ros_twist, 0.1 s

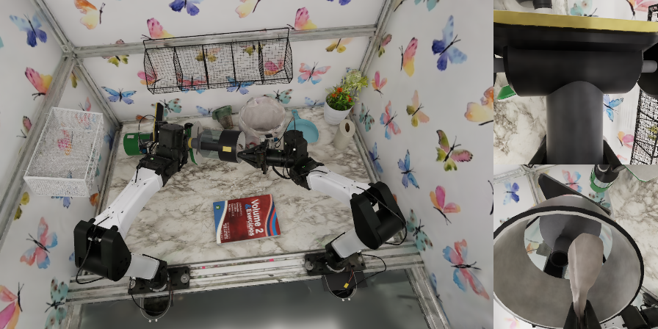R 316 -15 258, 31 94 -12, -29 -3 -96, 6. L 405 198 249, 83 3 -55, 55 -8 83, 36. Camera -187 3 970, 54 -4 -84, -10 -100 -2

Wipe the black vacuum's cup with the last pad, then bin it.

right_twist: {linear: {x: 0.062, y: -0.037, z: -0.040}, angular: {x: 0.03, y: 0.01, z: -0.04}}
right_gripper: {position: 0.000}
left_twist: {linear: {x: 0.000, y: 0.000, z: 0.000}, angular: {x: 0.00, y: 0.00, z: 0.00}}
left_gripper: {position: 0.000}
